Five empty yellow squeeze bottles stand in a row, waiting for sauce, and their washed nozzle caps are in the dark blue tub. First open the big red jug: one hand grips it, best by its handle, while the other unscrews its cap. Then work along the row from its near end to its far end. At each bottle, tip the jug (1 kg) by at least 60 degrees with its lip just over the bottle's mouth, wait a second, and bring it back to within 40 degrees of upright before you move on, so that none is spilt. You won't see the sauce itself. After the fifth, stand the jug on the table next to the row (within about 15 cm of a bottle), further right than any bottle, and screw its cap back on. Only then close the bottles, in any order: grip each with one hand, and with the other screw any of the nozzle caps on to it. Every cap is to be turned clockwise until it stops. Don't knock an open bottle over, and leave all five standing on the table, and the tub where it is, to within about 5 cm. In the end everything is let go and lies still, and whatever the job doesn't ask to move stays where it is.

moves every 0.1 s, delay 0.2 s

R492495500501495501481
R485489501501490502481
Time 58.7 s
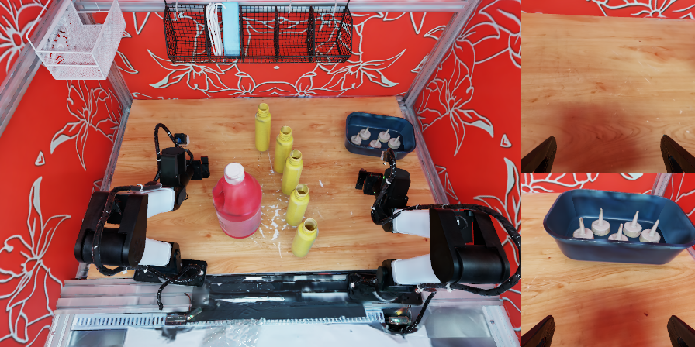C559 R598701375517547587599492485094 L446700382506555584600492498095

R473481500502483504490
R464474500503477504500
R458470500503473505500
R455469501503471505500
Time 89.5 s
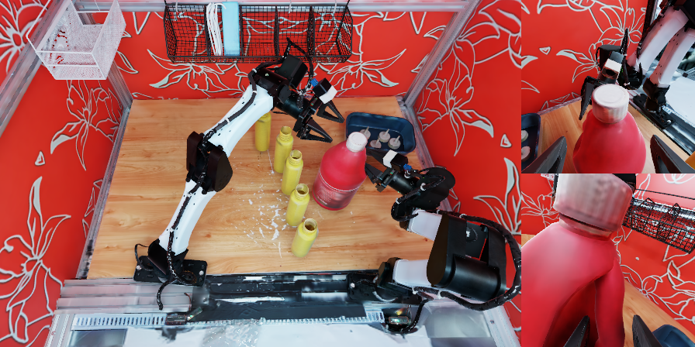C559 R572664364426496567564466569030 L549644369584517449448498415076

R496500508
R496500507
R496500506
R497500504
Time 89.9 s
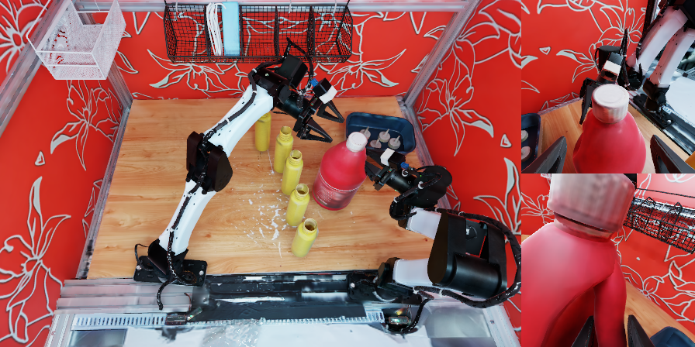C559 R571664365426496567564466569026 L549644369584517449448498415076

R497500503501499499500
R498500502
R498499502
R498499502501498500474
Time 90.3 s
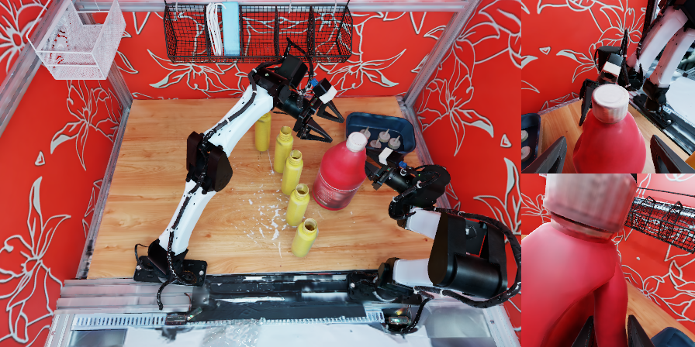C559 R571664366426497567564466569026 L549644369584517449448498415076

R498499502501498500473
R498499502501499500480
R499499502501499500482
R499499502500500500483
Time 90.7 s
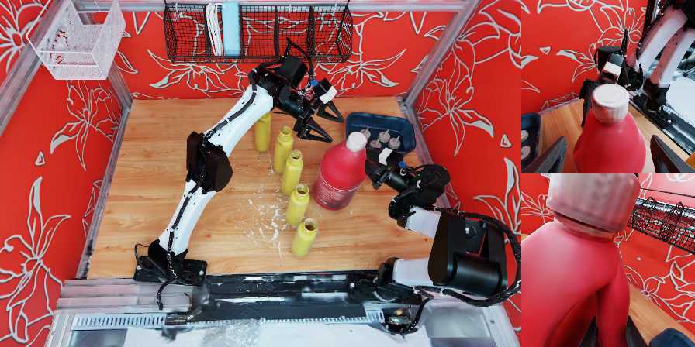C559 R570664366425497566563466570017 L549644369584517449448498414076

R499499501500500500484
R499499501500500500484
hold
hold
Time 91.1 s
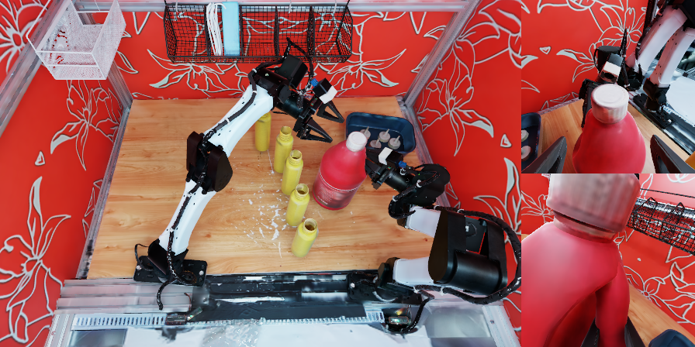C559 R570664366425496566563466570016 L549644369584517449448498414076

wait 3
L507499496499501499500
L515498493
L523498488498503498500
L528491483499503497500
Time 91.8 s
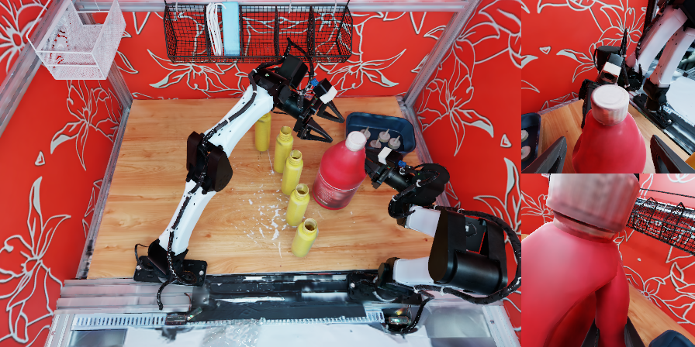C559 R570664366425497566563466570016 L550645369584517448448497415076

L525484482502502495500
L521483484502500496500
L514478489504498495500
L510472492505498494500
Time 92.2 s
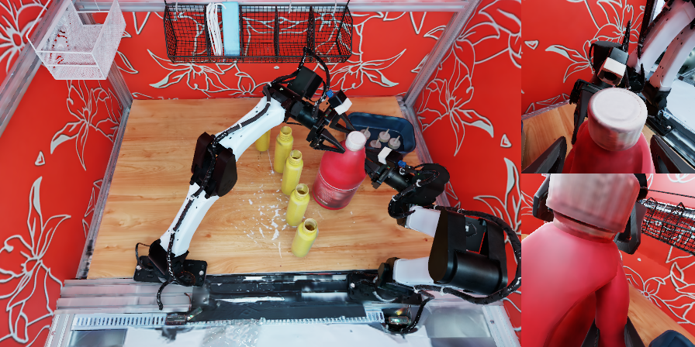C559 R570664366425497566563466570016 L559651364581516444445491417076

L505471494506498494500
L503473494505498495500
L500476496504498496500
L498477495504499496500
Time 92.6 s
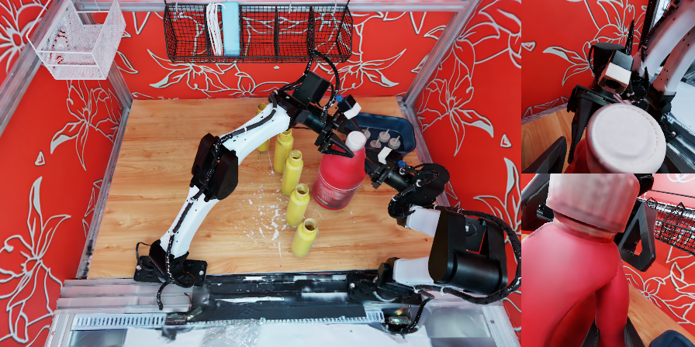C559 R570664366425497566563466570016 L564651362582515445445493417076

L496477495504499496500
L495477496503499496500
L495478495503500496494
L495477495503500496494
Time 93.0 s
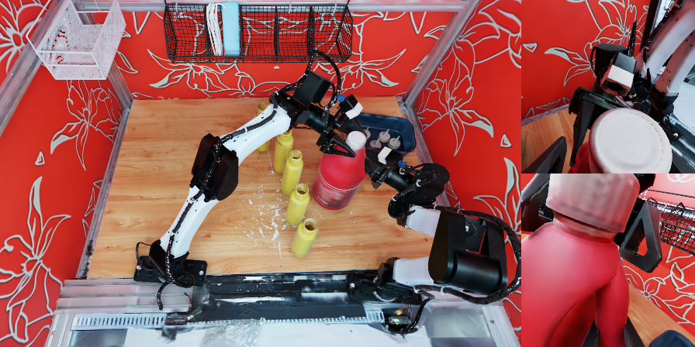C559 R570664366425497566563466570016 L565650362582515445446493416076

L496479496504500496487
L497485497503500497487
L499494499501500499487
L501502501500500501487
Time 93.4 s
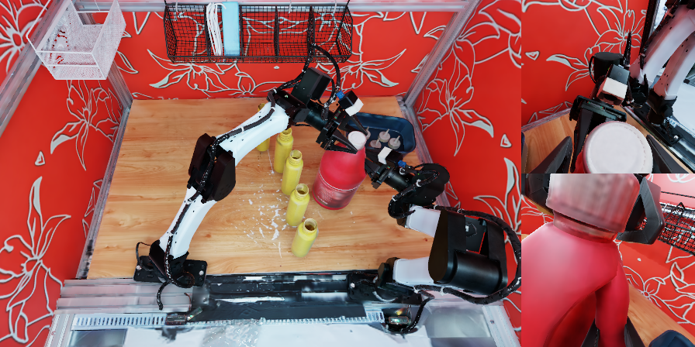C559 R570664366425497566563466570016 L564645361583514446446497416063

L501505501499500501487
L501505501499500501487
L502505502500500501487
L502505502500500501494
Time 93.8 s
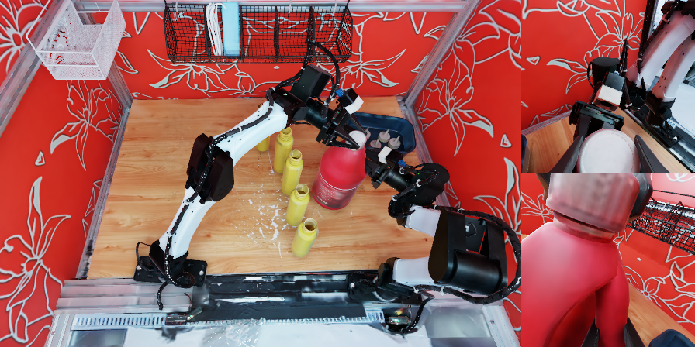C559 R570664367425497566563466569016 L563643361583514446446498416046

L502505502499500501494
L502505503499491500494
L503505503499483500504
L503504504500475501500
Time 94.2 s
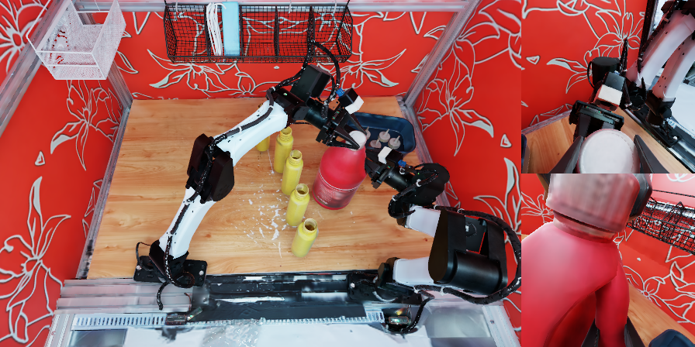C559 R570664367425497566563466570016 L563643361583513446446498416046

R502501501 L507504509499470502500
R504502502498502502490 L508504511497468502500
R504502502498502502490 L507505512496467502500
R503502502498502501490 L507505512497466502500
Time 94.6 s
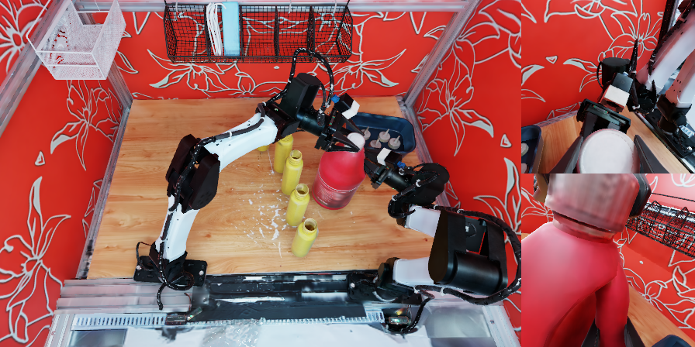C559 R569664366423496564561463570016 L562643359593513465465501406046

R502501502 L506505511497466502500
R501501501 L504505509497466502500
L502505507498467501500
L500505507498468501500
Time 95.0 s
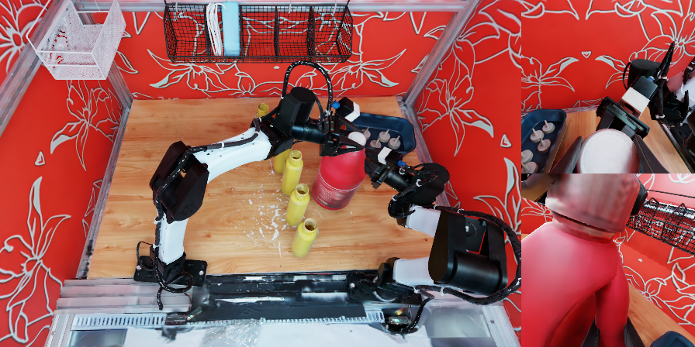C559 R570664366425497566563466570016 L563643361599514496496500400046

L500505506498469501500
L499505506498469501500
L498506505499469500500
L497505504499469500500
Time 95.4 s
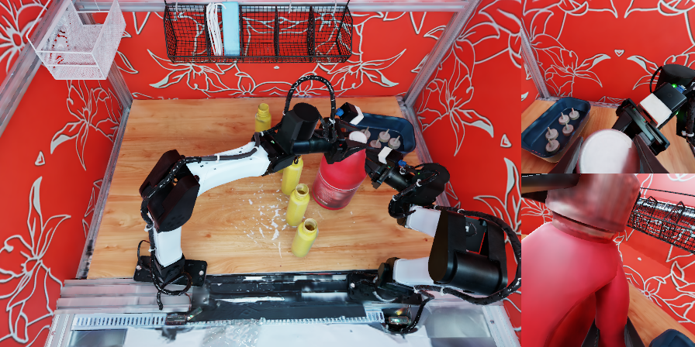C559 R570664367425497566563467570016 L564643361595515527527500404046

R498499499 L496506504499469500500
R498499499 L496506503499470500500
R498500498 L495506503499470501500
R498500499 L496504503499470500500
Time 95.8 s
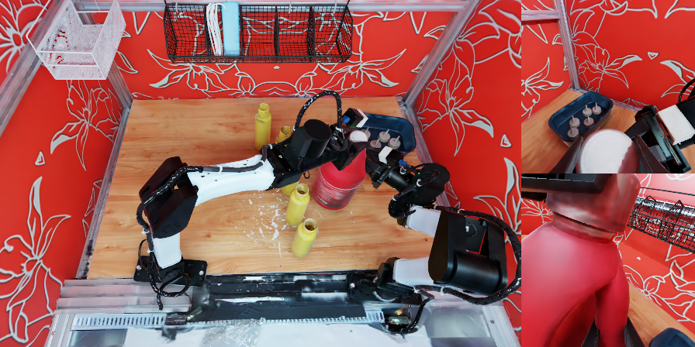C559 R570664367425497567564467570016 L564643362583515554555500416046

L497503504499470500500
L497502504500470500500
L497502504500470500500
L496501503500470500500
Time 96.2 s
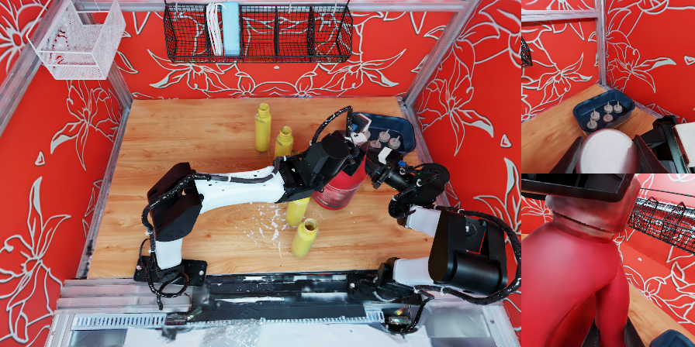C559 R570664366425497566563466570015 L563643361563515576577500436046

L496502502500471500500
L497505501499480501500
L497507500499488501500
L498506500499495501500
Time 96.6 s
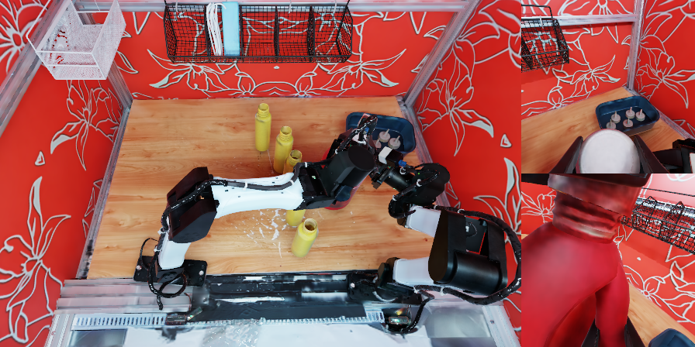C559 R570664367425497566563466570015 L563641362542513590591501458046

L500502499
L501495500
L502488500
L502481500
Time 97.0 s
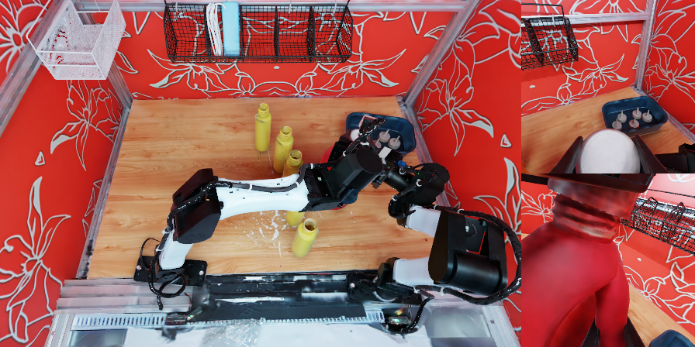C559 R570664366425497566563465570015 L563641361537514592593501463046

L502478500
L502489499
L501501500499499503500
L501511500498499504500
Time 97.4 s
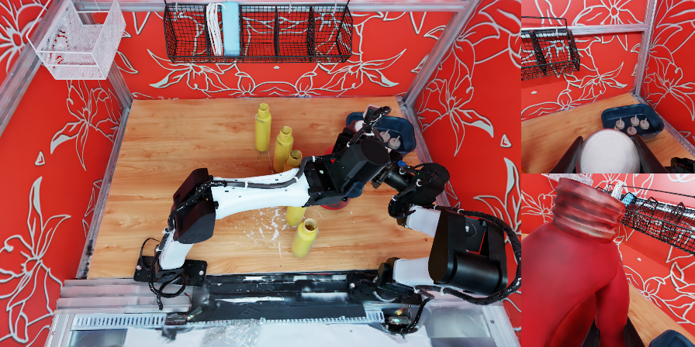C559 R570664366425497566563465570015 L563632362536512592593499463046

L502512500498499504500
L502509500
L502507500
L501505500
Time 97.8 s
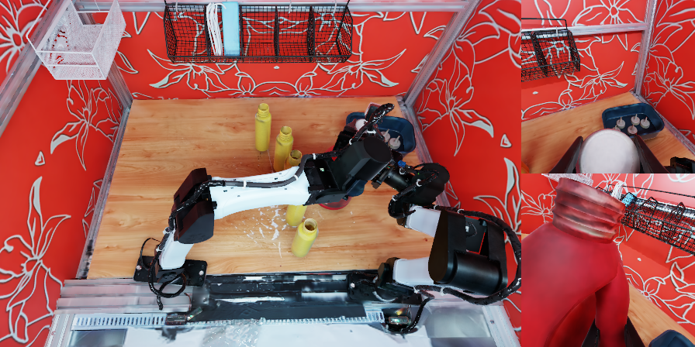C559 R570664366425497566563465570015 L563632361536514592593501463046

L500502500
hold
L499498501
hold
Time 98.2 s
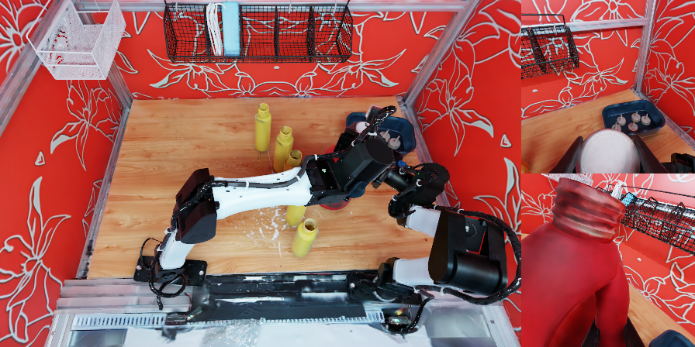C559 R570664366425497566563465570015 L564634361536515592593502464046

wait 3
L490499502
L481497505499501501500
L467496507498502501500
L456487508497504500500
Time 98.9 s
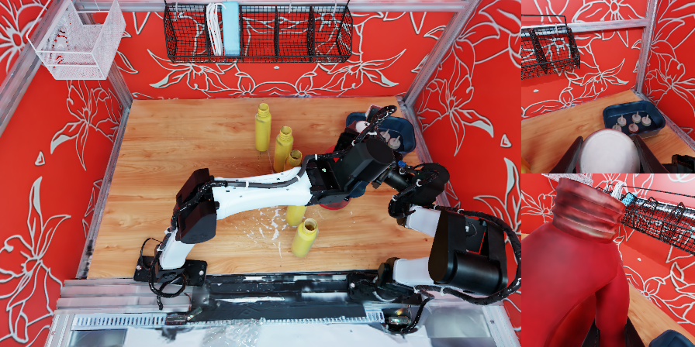C559 R570664366425497566563465570015 L563635361535516592593503464046

L450482510497503499500
R501493500 L451485511497504499500
R501487500 L454492507497505500500
R501482500 L455497506496506501500
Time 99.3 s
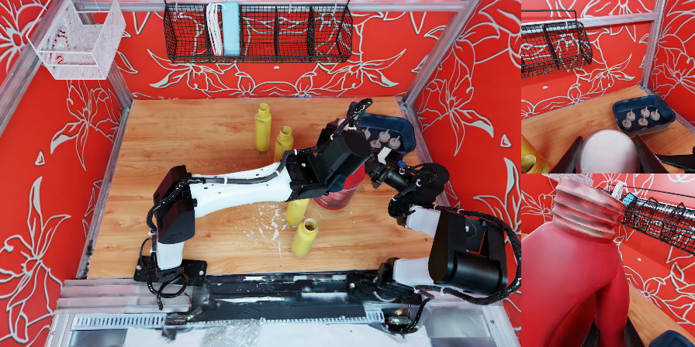C559 R570664366425497566563465570015 L550632365536518592593502464046

R501473501 L455498505496506501500
R501464502 L454497505496506501500
R501456503 L455498504496506501500
R501448503505500501490 L455499503496506501500
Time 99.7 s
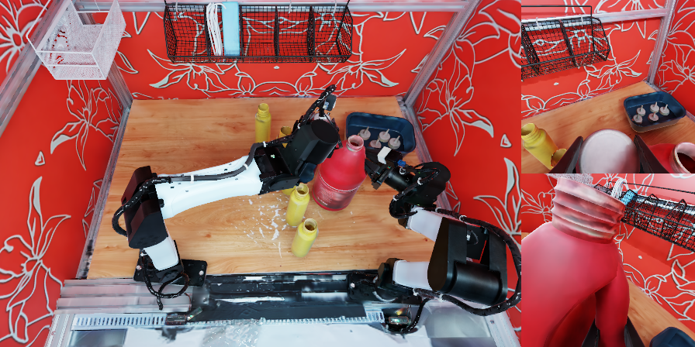C559 R570664366425500567563468571015 L537632367537522590592502462046

R502441503509500500490 L455502502497507502500
R502436503511501499490 L456504501497507502500
R502437503512501499490 L456504501497507502500
R502438502511501499490 L457504500497507502500
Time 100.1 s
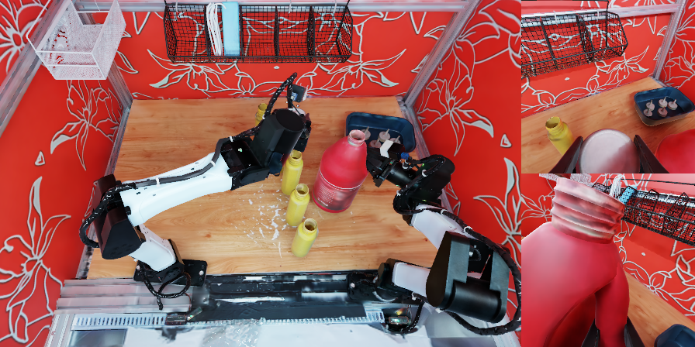C559 R570660366425503566563474573015 L522632370538526589592500461046

R501441501511500499490 L458505499497508502500
R501448500511500499490 L459506498497508502500
R501453499512500499490 L463507496497508502500
R501456498513500498490 L470507495498508502500
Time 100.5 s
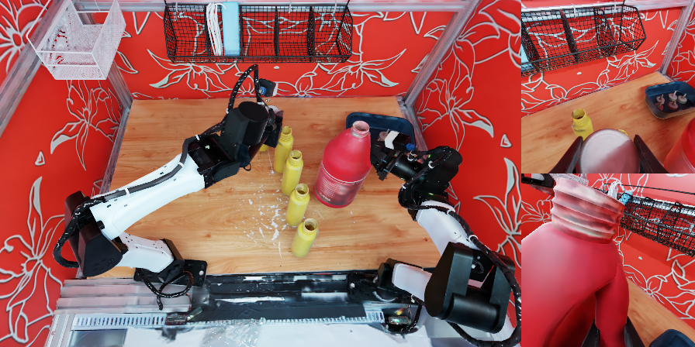C559 R570653367425503567564475573015 L506632373538529588592500460046

R501456498513500498490 L477507494498508502500
R501455498514500498490 L485506493499507502500
R501454498515500498490 L488506493499507502500
R501456498515500498490 L489505493499506501500
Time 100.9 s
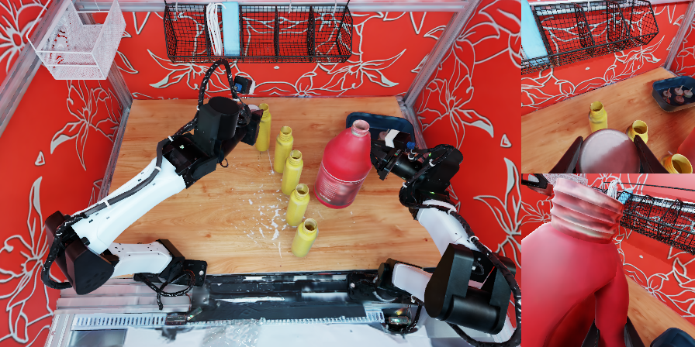C559 R570653367425504567564476573015 L495633374540532586591500458046

R501465499512500499490 L488504494500505501500
R500479499508500499490 L489503494500504500500
R500492500503500500490 L490503493500504500500
L490503494500504500500
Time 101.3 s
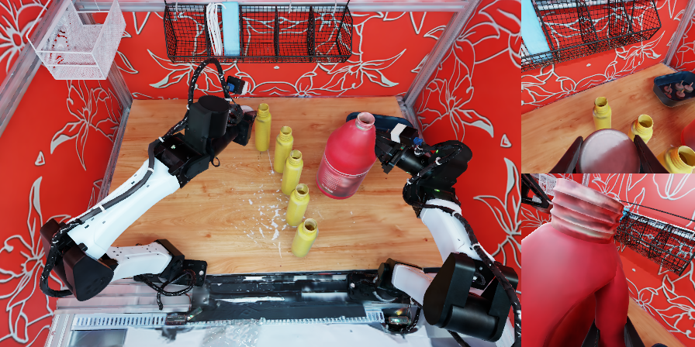C559 R570643367425498566563467570015 L492634375541533585590500456046

R502501502 L490502494501504500500
R502501502 L492502494501504501500
R502501502 L495501493501504501500
R501501502 L497501493501504500500
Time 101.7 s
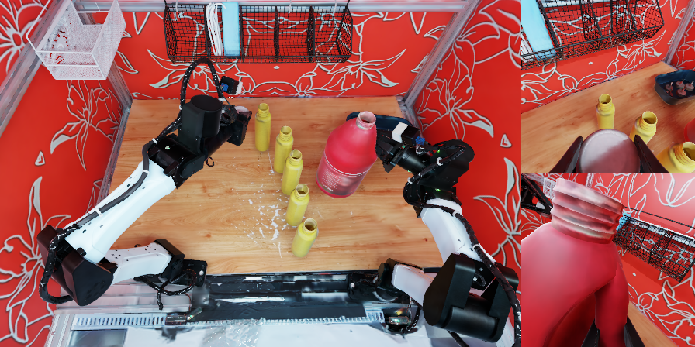C559 R569642366424497565562466571015 L488635375542534584590499456046

R501501502 L498500494501503500500
R501501502 L498500494501503500500
R502501502 L498500494501503500500
R502502502 L498499495502503500500
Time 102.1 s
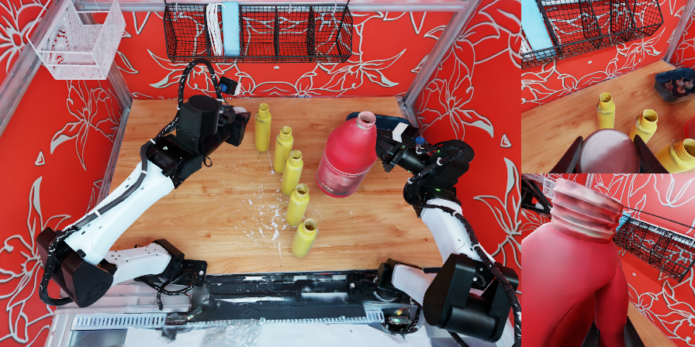C559 R570642366424497565562466571015 L488635374542535584589500455046

R501501501 L498499495
R500501501 L499499498
hold
hold
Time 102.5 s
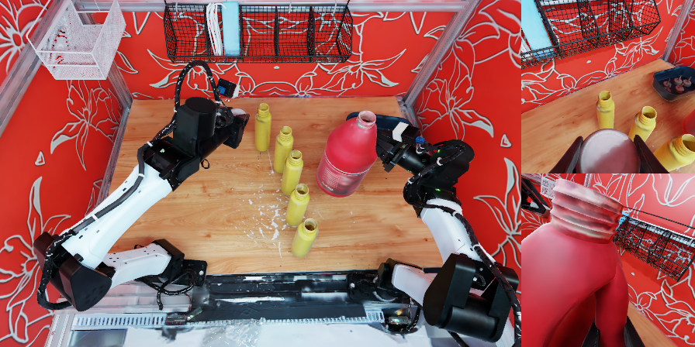C559 R570642366425497566563466570015 L487636373544534583588500453046

hold
hold
hold
hold
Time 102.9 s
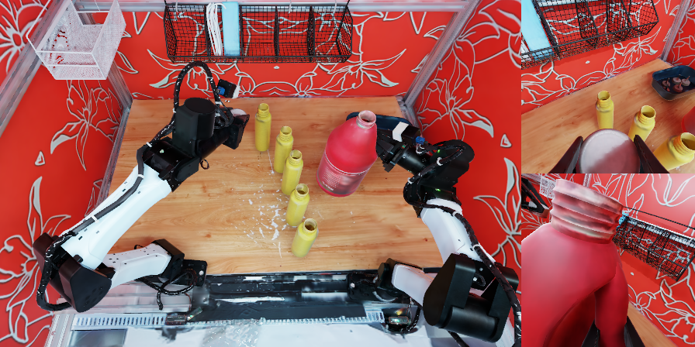C559 R570642366425497566563466570015 L487636373545534583588500452046

hold
hold
hold
hold
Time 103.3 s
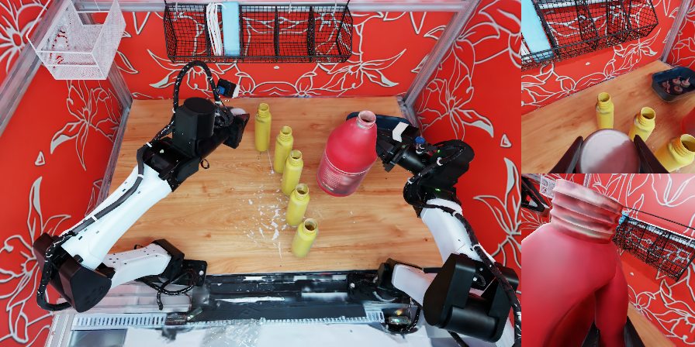C559 R570642366425497566563466570015 L488635373545533583588500452046

R498495490503500496490
R496489480506501493490
R493484467510501488490
R489481458513501485490
R491487463511501486490
R491497465509502486490
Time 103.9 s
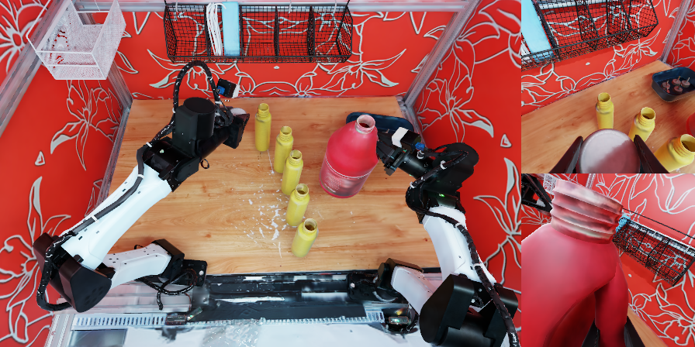C559 R568638360426497567561457566015 L488635373545533583588500452046

R491504466508502485490
R492506468508502486490
R490508468508501486490
R490511471507500488490
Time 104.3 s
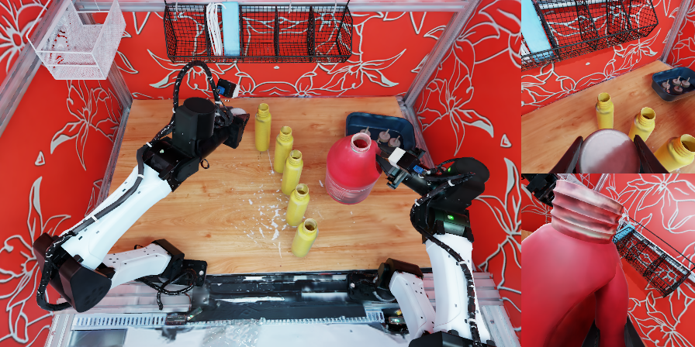C559 R565635346427500568555440558015 L488635373545533583588500452046

R490513475506500489490
R490512478505499490490
R491512485503498492490
R493512489502498493490
